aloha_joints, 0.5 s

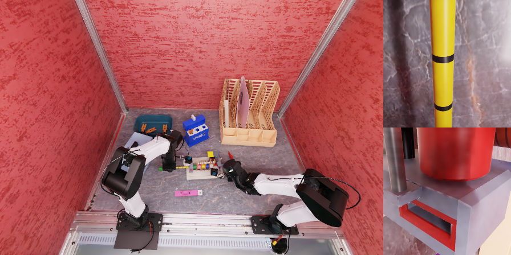R joints 49 84 27 9 32 -59, 279 -129 54, 77 6 -63, 63 7 77, 18. L joints -24 96 60 -56 0 60, 250 191 54, -2 1 -100, -100 -10 2, 26. Camera -135 86 872, 63 0 -77, 2 -100 2
[-0.415, 1.675, 1.053, -0.969, 0.001, 1.046, 0.30, 0.850, 1.472, 0.469, 0.150, 0.558, -1.024, 0.20]

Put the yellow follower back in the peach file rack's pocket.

[-0.418, 1.678, 1.053, -0.965, 0.001, 1.039, 0.00, 0.850, 1.472, 0.469, 0.150, 0.558, -1.024, 0.17]
